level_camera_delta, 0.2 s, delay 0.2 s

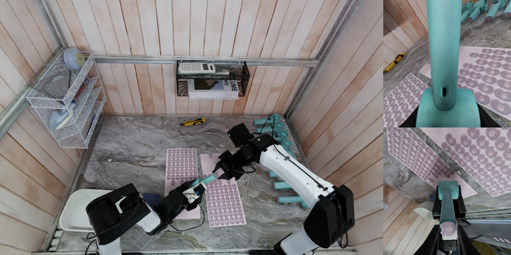R 119 711 365, -53 85 -2, 60 36 -71, 28. L 47 825 361, 63 31 71, 60 39 -70, 52. Camera 896, 2 76 64, 100 -3 0

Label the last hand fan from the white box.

R503496500501500501515 L501499500500501500459
